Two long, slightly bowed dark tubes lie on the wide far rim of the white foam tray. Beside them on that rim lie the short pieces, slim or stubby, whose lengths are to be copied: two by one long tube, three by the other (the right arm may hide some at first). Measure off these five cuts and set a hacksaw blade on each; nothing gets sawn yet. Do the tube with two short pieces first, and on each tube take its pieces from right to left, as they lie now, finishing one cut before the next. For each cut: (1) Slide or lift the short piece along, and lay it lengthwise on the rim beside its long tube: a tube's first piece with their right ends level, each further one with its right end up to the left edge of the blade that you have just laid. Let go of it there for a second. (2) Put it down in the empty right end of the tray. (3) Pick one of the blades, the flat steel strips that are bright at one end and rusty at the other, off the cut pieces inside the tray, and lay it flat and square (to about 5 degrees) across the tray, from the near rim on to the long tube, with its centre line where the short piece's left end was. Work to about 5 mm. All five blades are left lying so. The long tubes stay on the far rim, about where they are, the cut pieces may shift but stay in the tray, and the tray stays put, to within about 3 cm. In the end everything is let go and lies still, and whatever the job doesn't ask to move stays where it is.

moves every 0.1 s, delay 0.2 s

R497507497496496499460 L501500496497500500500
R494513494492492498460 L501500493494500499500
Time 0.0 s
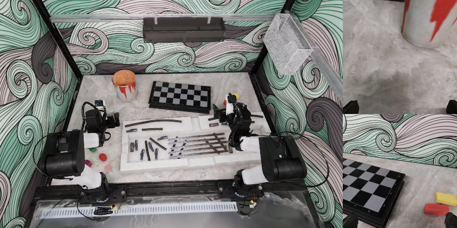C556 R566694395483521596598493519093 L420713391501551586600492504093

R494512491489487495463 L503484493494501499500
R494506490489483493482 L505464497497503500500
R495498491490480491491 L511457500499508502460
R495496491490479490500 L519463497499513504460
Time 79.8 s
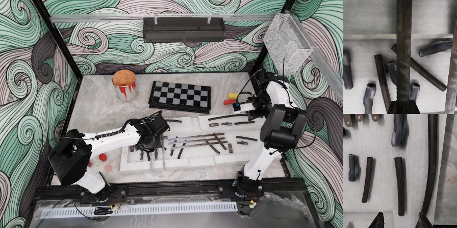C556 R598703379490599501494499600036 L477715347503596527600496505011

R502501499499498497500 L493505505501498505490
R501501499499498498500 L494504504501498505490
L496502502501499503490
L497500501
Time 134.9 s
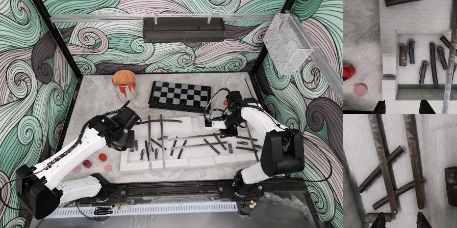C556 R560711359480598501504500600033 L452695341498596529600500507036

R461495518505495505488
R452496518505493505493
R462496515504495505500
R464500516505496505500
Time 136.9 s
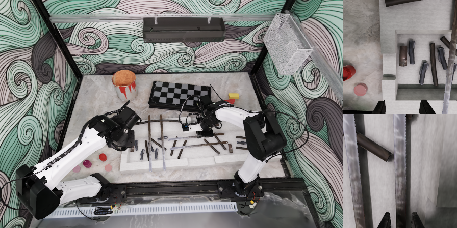C556 R536723363475597499489498599021 L452695341498596529600500507036

R495500500
R495500500
R497500500
hold
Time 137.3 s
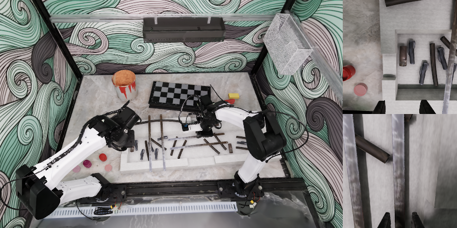C556 R535723364474597500489497599021 L452695341498596529600500507036

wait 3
R500500501
R499500501
R500503501
R500505500499499499500
R501508498498499499500
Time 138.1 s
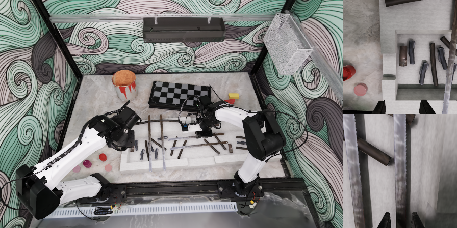C556 R534723363473596499489498599021 L452695341498596529600500507036

R501507498
R501507498498499499500
R501507497498499498500
R501507497498499498500
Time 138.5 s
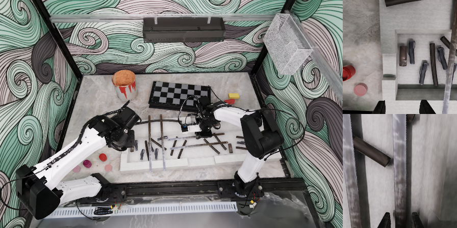C556 R534726363474597497489500599021 L452695341498596529600500507036

R501504498
R501502499
hold
hold
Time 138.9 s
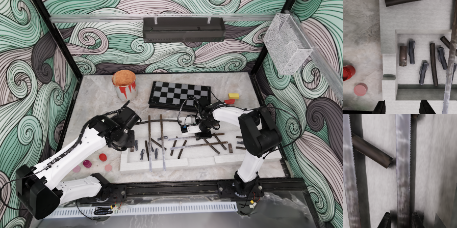C556 R534727363475597495488502599021 L452695341498596529600500507036

R501500500500499500485
R501500500500499500485
R501500500500499499494
R501500500
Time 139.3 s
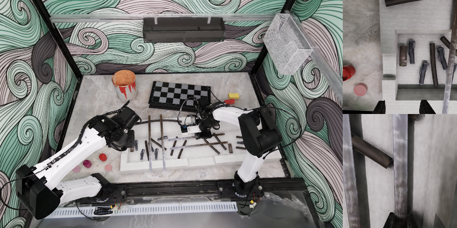C556 R534727363475597495488502599012 L451695341498596529600500507036

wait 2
R501492501
R500485503
R502470501499500499490
R502459500
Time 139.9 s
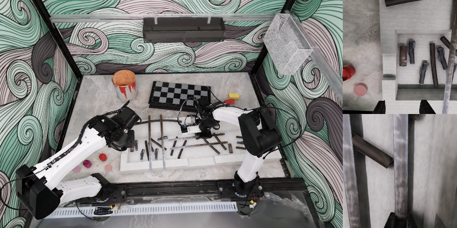C556 R534727362475597495488502599011 L451695341498596529600500507036

R504449498
R505442497
R511452498502507500490
R517466498502512500490
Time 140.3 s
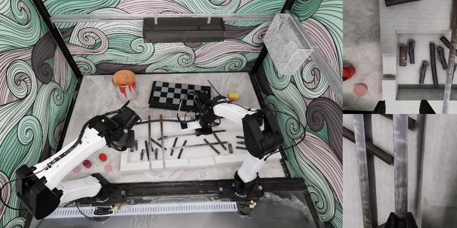C556 R534717363476597494488504599011 L451695341498596529600500507036

R525482496501520500490
R530490499502526500490
R532495499502529500490
R531495502503530500490
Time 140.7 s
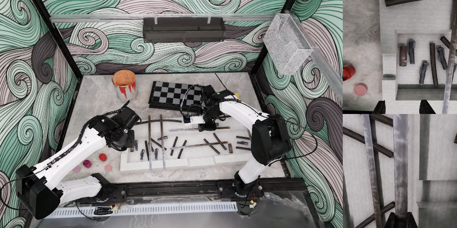C556 R537708363474597498497502600011 L451695341498596529600500507036

R530494505504531501490
R530494506504532501490
R530495505504532500490
R530495505505531500490
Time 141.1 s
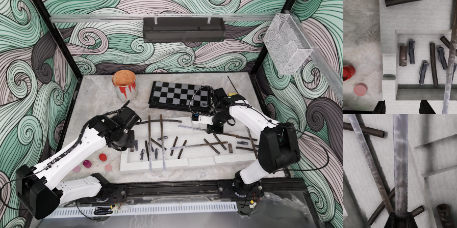C556 R547708361475597503524504597011 L451695341498596529600500507036

R530495505505531500490
R531495505505532500490
R531495506505532500490
R532495505505532500490
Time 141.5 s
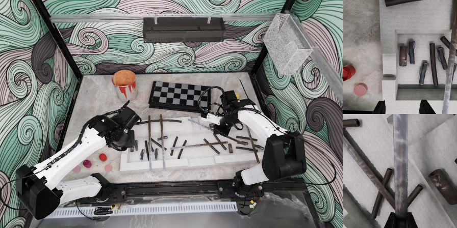C556 R556709361478597510551503586011 L451695341498596529600500507036

R532495505505532500490
R532495505505531500490
R532495506505531499490
R532495505505531499490
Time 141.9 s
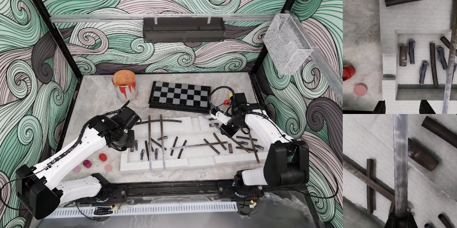C556 R565709360481597516574503567011 L451695341498596529600500507036

R532495505505532499490
R533495505506532499490
R533495506506532499490
R534495507507531499490
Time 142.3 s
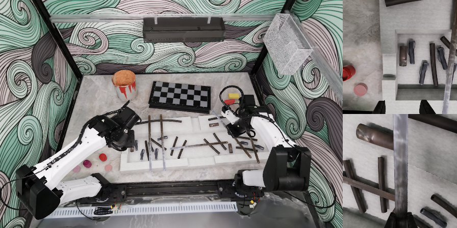C556 R574709360487597521590503544011 L451695341498596529600500507036

R529500509508526499490
R523505510508522499490
R515504510507515498490
R511503510507510498490
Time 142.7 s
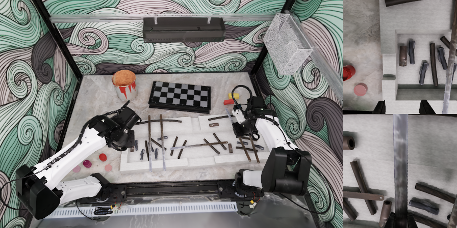C556 R582710360493597525598502519011 L451695341498596529600500507036

R509503510507507498490
R508506507505505498490
R508505507505505498490
R508504507505505498490
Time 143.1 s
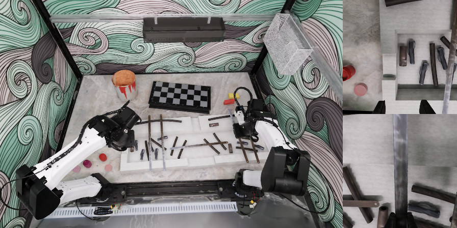C556 R583714360494596526599502512011 L451695341498596529600500507036

R507504505504504498490
R507504503502504498490
R507503503502504499490
R507501504503504498490
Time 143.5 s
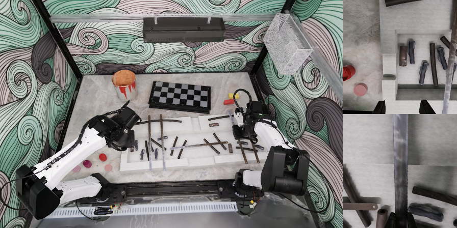C556 R583716360495596527599502512011 L451695341498596529600500507036

R507499505503504498490
R507498505504504498490
R507498506504504498490
R507498506504504498490
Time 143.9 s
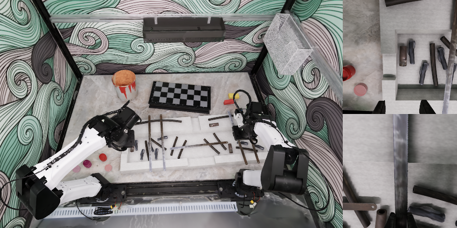C556 R583717359494597525599503511011 L451695341498596529600500507036

R506497505503503499490
R504497504502503499490
R502497502
R501498502
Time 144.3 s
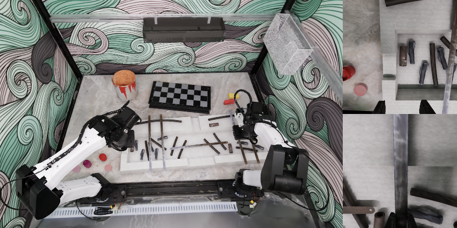C556 R584717360496596527600502509011 L451695341498596529600500507036

R500498501
R500498501
R499498501
hold
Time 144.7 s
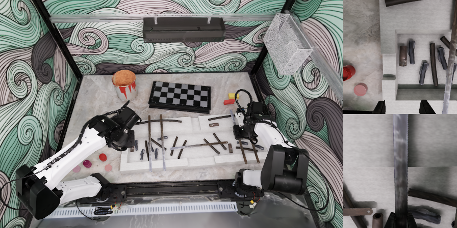C556 R585717361496596528600502507011 L451695341498596529600500507036

hold
hold
R500499500501499500526
R500499500501500500526
R500499500500499500520
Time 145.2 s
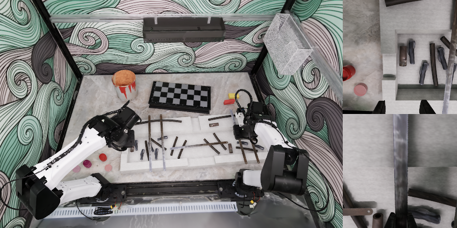C556 R585717361497596528600501507013 L451695341498596529600500507036

hold
hold
hold
R499498496498500500500
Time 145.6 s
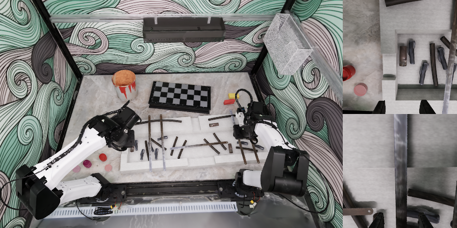C556 R585716361497596529600501507035 L451695341498596529600500507036

R499494492496500500500
R498483493496499500500
R498471496498498500500
R495470502500493500494
R492475504500487499494
R487488504498480498500
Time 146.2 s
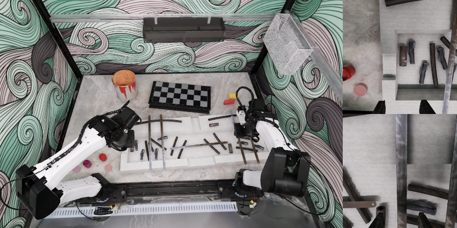C556 R585711361496596528600501508034 L451695341498596529600500507036

R483496505498475497500
R480502505497472497500
R480502505497470497500
R480500507497470497500
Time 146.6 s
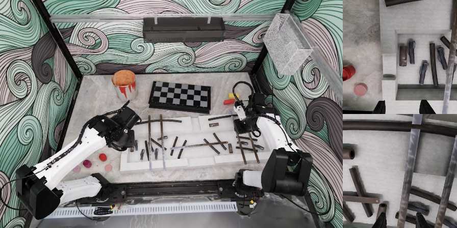C556 R582706363495596528597497524030 L451695341498596529600500507036

R480500507497469497500
R479500507497469498500
R479501505497469498500
R479501505497469498500
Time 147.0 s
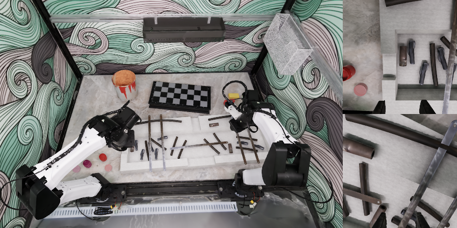C556 R578706366493597525586493550030 L451695341498596529600500507036

R479501504497469498500
R479501504496469498500
R479501504496469498500
R479502504496469498500
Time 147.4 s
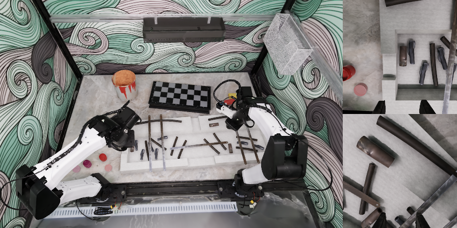C556 R573706369491597521568491573030 L451695341498596529600500507036

R479502503496469498500
R480502502495469498500
R480502502495470498500
R480502502495470498500
